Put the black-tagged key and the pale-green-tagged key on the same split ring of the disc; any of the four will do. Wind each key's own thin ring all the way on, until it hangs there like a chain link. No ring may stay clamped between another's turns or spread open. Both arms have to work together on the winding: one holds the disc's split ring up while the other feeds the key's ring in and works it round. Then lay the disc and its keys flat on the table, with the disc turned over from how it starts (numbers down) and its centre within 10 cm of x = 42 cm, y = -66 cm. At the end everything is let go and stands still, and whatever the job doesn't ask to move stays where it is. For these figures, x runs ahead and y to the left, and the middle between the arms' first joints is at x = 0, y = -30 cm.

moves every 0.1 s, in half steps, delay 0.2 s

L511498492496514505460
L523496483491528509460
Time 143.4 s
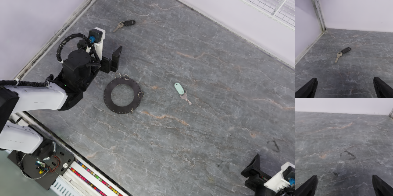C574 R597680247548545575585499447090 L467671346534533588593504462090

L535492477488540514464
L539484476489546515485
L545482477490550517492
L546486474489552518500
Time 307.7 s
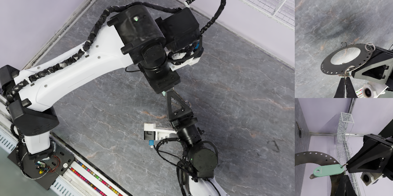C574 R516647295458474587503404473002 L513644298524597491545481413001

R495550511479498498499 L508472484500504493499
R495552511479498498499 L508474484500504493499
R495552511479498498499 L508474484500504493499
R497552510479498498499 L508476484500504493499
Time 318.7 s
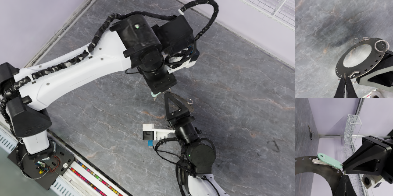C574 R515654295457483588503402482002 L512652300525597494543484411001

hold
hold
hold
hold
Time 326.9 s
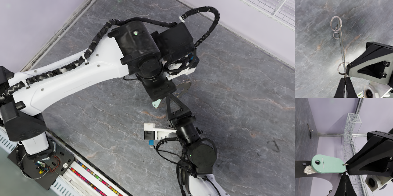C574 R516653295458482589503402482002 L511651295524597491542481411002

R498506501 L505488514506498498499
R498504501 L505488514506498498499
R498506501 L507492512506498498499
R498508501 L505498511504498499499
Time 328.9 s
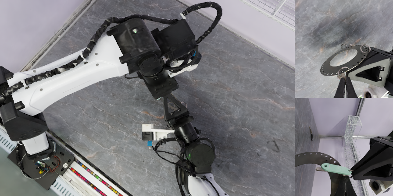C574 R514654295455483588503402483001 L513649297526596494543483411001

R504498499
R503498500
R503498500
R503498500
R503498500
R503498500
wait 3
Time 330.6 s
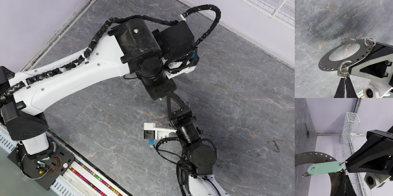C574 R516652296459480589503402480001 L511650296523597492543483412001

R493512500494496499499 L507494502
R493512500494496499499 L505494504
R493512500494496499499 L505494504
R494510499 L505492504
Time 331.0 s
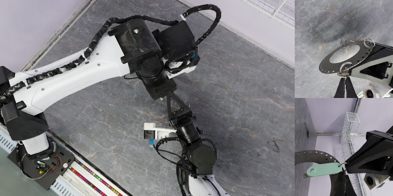C574 R516652296459480589503402480001 L511650296523597492543483411001

R494510499 L505490504
R494510499 L505490504
R494510499 L506490501
R494508499 L504490502
R494508499 L506490501
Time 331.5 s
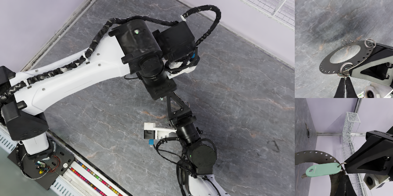C574 R517652296459481589503402480001 L511650296523597493543483411001

R494500499 L504494502
R499492498 L498504497
R506492501 L490508493495500506499
R508492501504506499499 L488508494495500506499
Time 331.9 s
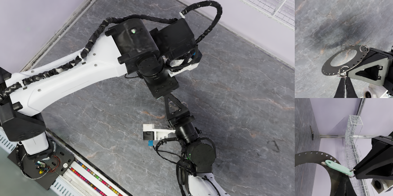C574 R515655295455484588503401484001 L514648297528596495542483411001

R508492501504506499499 L488508494495500506499
R508492501503506500499 L490508493495500506499
R508492501503504500499 L491508494496500505499
R507492500 L495506496
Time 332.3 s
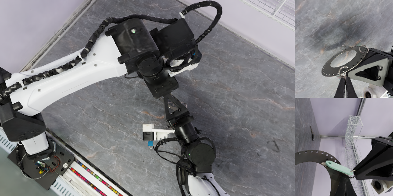C574 R515655295455484588502401484001 L513648297528596495542483411001

R504492499 L498504497
R504492499 L499504498
R504494499 L500504500
R503494500
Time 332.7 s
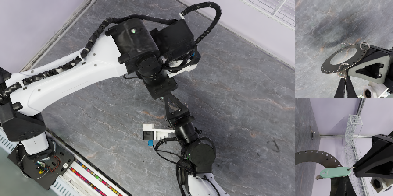C574 R515654295456484589502401483001 L512649296526596494543483411001

R502496499
hold
L500504500
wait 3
L498504507
L494502512
L491504514
L487506517
L487506517
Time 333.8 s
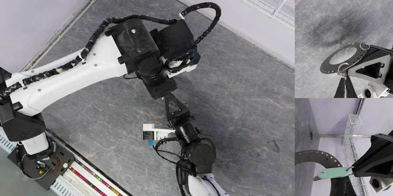C574 R515654295457483589502402483001 L512649296526596493543482411001

R498494501 L492506516
R497492500 L496506515
R498494501 L499506513503504498499
L503504510505504496499
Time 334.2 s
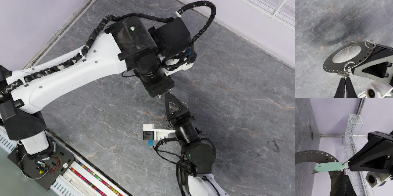C574 R515654295457484589502401483001 L510651298524597492544482412001

L506500508505504496499
L508500507505504496499
L508496507505504496499
L505498506503504498499
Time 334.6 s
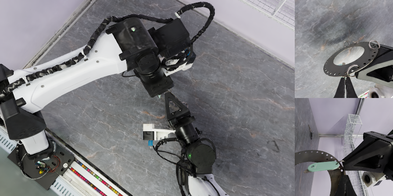C574 R515654295457483589502402482001 L510652298524597492544482412001

L505498506
L505498506
L504496505
L504496505
L504496505
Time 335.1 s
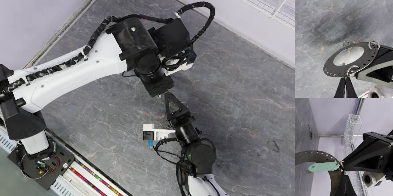C574 R515654295457483589502402482001 L510652298524597492543482412001

L504496505
L504498505
L504498505
L504498505
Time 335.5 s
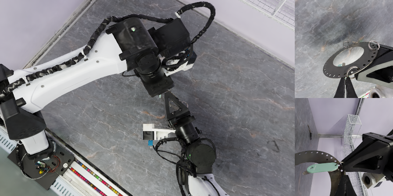C574 R515653295456483588502402482001 L510652298525597492542482411001

L502498503
hold
hold
hold
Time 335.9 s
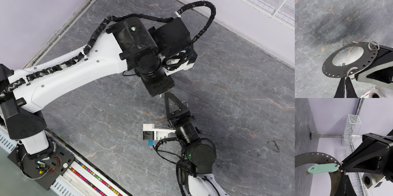C574 R515653295456483588502402482001 L511652299525597493542482411001

hold
L500496503
L500494503
L501492504
L498492501
L494496499
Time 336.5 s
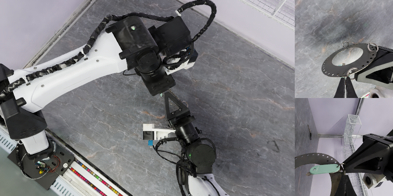C574 R515653295456483588502402482001 L511651299526596493542482411001

L493500498
L492502496
L492502496
L492502496
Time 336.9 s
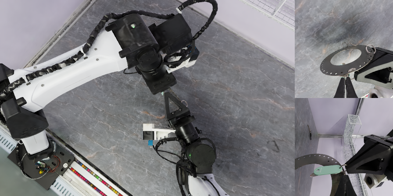C574 R515653295456483588502402482001 L512650300527596494542483411001

L492502496
L493502498
L493502498
L496502498
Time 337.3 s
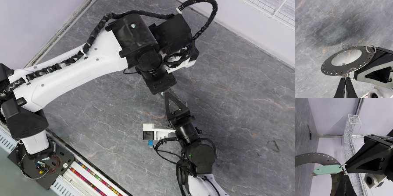C574 R515653295456483588502402482001 L512650300526596494542483411001

hold
hold
hold
hold
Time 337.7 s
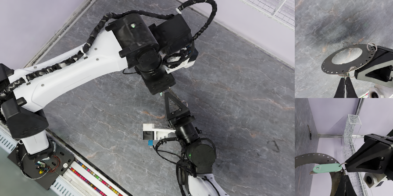C574 R515653295456483588502402482002 L511650299525597493542483411002

hold
hold
hold
hold
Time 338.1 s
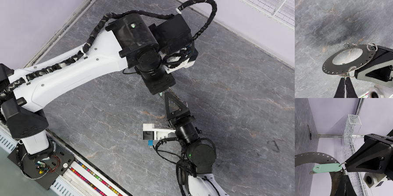C574 R515653295456483588502402482002 L511650299525597493542483411002

hold
hold
hold
hold
hold
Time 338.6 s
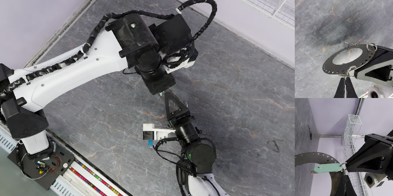C574 R515653295456483588502402482002 L511650299525597493542483411002

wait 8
L502502499
L504502499
L504502499
L504502499
hold
L503498498
L503496498
L502496499
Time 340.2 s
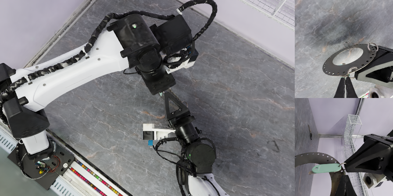C574 R515653295456483588502402482002 L511651299525597493542483411002

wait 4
L504498499
L508496497
L506496498
L506496498
L506498498
L506498498
L506498498
L506498498
L506498498
hold
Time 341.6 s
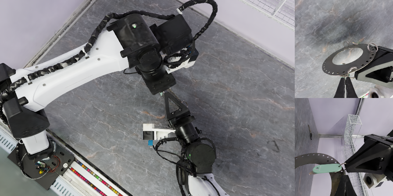C574 R515653295456483588502402482002 L511651300525597493542483411002

hold
hold
hold
hold
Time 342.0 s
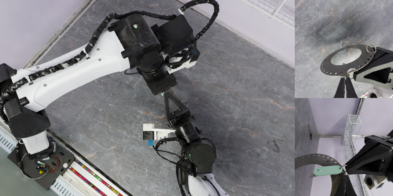C574 R515653295456483588502402482002 L512650299525597493542483411002

hold
hold
R503500500
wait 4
R503500500
R504500502
R504500502
hold
hold
R500496503
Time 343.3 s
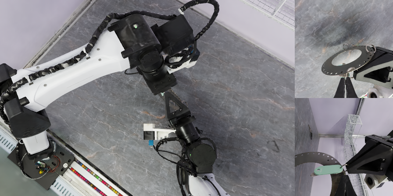C574 R516654295456483588502402482002 L512650299525597493543483411002

R500496503
hold
hold
hold
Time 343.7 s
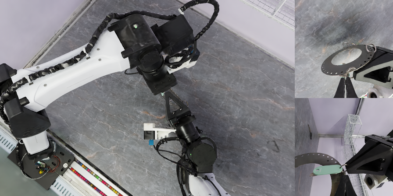C574 R516653296456483588502402482002 L512650299525597493543483411002

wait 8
L499500498
L499500496
L501500494
L501500492
L501500492
L501500492
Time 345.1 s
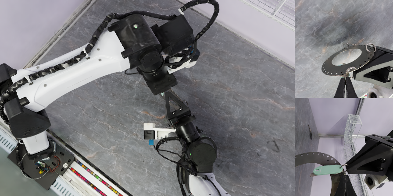C574 R516654296456483588502402482002 L512650299525597494543483411002

L501500492
L501500492
L501500492
L501500492
L502500493
L502500493
L502500493
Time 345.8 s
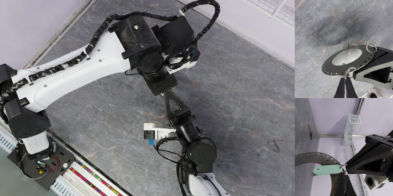C574 R516654296456483588502402482002 L512650299525597494543484411002

L502500493
L501500494
L501500494
L501498494
L501498494
L501496494
L501496494
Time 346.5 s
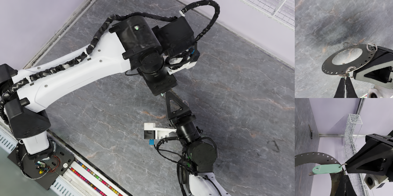C574 R516654296457484589502402483002 L512651299524597494543484411002

L504494495
L505492496
L505492496
L505492496
L505492496
L505492496
L505494496
L505498496
L503500498
L503502498
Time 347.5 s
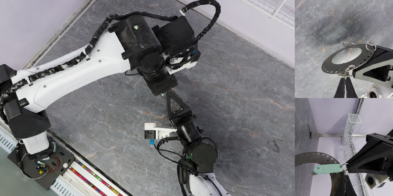C574 R516653296457483589502402482002 L512650299525597494543484411002

R500504500 L504502499
R500504500 L504504499
R500504500 L503502498
R497504500 L503504498
R497504500 L503502498
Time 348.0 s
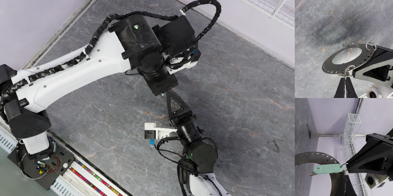C574 R516653296457482589502402481002 L512650299525597494543484411002

R499504498 L502502499
R499504498 L502504499
R497504500
R497504500
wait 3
L504502499
L506500501
L506500501
L504496499
R498496497 L504492499
R498494497 L503492498
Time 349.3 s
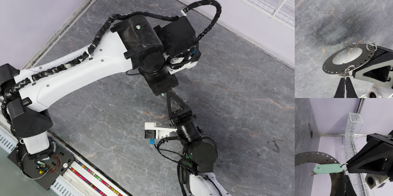C574 R517654296457484589502401483002 L513651299524597494544484411002

R498494497 L503492498
R498494497 L503492498
R498496497 L503492498
R498496497 L503494498
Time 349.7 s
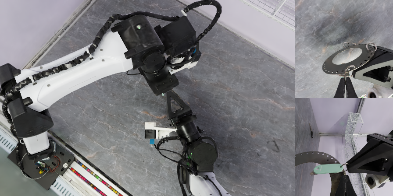C574 R517654296458484589502401483002 L513651299524597494544484411002

L502496499
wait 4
L503496498
L503494498
L505492496
L504492495
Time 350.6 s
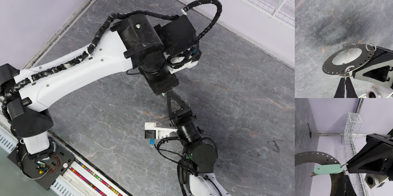C574 R517653296458483589502402482002 L513650299525597494543483411002

R498506501 L504496495
R498508501 L505498496
R498508501 L505498496
R498508501 L505498496
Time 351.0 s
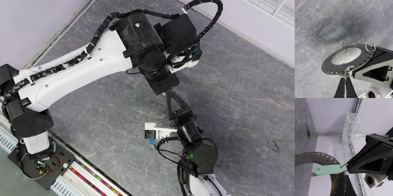C574 R517652296458481589502402480002 L513649299525597494543483412002

R500508503 L504498495
R498508501 L503498498
R498508501 L503500498
R498508501 L503500498
R500508503 L503500498
R500508503 L502500496
R498508501 L503498498
R498508501 L503500498
R500508503 L503500498
R498508501 L503500498504504492499
R498508501 L503500498507508485499
R498508501 L504498495509512479499
L504488495513516473499
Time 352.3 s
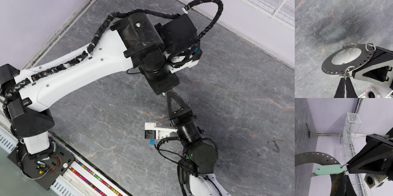C574 R517653296458482589502402482002 L513650299525597494544483412002

R500490503 L505480496513518471499
R500488503 L508478497512520469499
R500488503 L508478497511520467499
R501488504506502501499 L509478496508520467499
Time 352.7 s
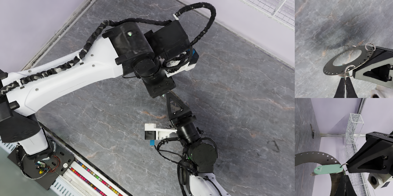C574 R517655296457485589502401484002 L513652299531595497539484409002

R502488503 L510478497504516472499
R502488503506502501499 L510476497503514478499
R502488503506502501499 L510476497501510482499
R500488503 L509476496500508483499
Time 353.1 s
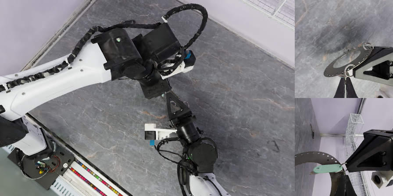C574 R516655296457485589502401484002 L512652299539592499532485406002

R500488503 L509476496500508483499
R500488503 L506478495499508486499
R500488503 L506478495499508486499
R500488503 L506478495499506486499
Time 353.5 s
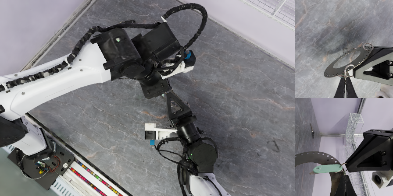C574 R517655296457485589502401484002 L513652299540592499531485406002

R500488503 L506476495499506486499
R500488503 L506478495499506486499
R500488503 L506478495499506486499
R500488503 L506478495499506486499
R500488503 L506478495499506486499
R500488503 L508474494502510476499
R500488503 L508472494505514469499
R500488503 L508468494507518462499
R500488503 L511464495508520460499
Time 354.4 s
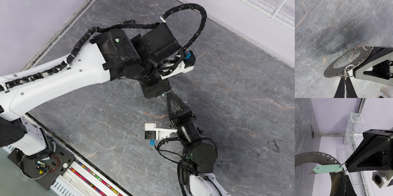C574 R517655296457485589502401484002 L513652299541591499530486406002

R500488503 L512462496508522457499
R500488503 L514460495510522456499
R500490503 L514460495507520462499
R501490504 L515460494506516471499
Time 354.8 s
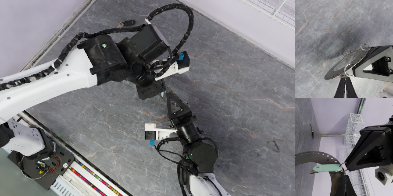C574 R517655296457485589502401484002 L512652299550586499524485404002

R501492504 L515462494503512478499
R500494503 L514466495503510480499
R500496503 L512466493503510480499
R498496504 L512466493503510480499
